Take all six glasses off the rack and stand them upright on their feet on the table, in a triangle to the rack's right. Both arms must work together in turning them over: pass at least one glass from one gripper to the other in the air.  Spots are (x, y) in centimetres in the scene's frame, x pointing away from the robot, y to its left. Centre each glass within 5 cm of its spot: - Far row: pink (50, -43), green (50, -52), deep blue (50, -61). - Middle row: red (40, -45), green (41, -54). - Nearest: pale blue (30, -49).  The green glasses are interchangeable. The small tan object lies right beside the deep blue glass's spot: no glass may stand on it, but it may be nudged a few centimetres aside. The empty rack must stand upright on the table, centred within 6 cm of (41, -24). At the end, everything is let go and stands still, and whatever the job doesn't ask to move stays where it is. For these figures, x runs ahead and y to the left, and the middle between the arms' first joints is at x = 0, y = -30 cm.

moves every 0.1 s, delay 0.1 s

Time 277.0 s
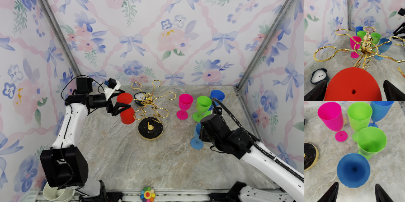C551 R564668339509573568599502484060 L470647372588532534536498407092

R507487483505504499500 L499500502
R507492490503504499500 L499500502
R506494494502503500500 L499500502
R505495498 L499500502
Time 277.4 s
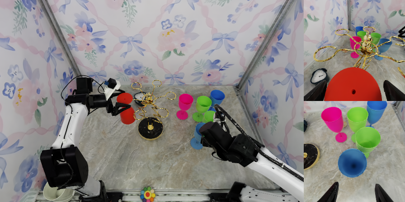C551 R565666335512570570598501482060 L470647372588532534536498407092

R503496499 L499500502
R502496499 L499500502
R502496499
R502496499
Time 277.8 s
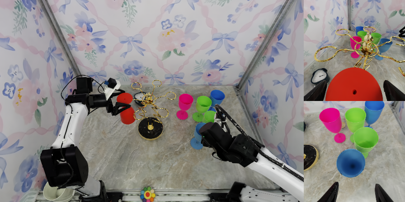C551 R565666335513570570598501481060 L470647372588532534537498407092

R502496499
R502496499
R502496499
R501497499
R501498499
hold
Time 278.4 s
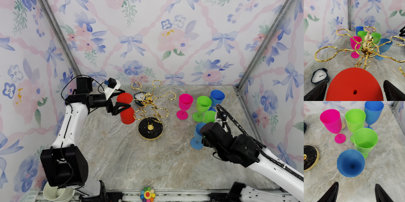C551 R566665335513570571598502481060 L470647372588532534537498407092

hold
hold
L501500500500500500473
L501500500500500500473
L500500500500500500485
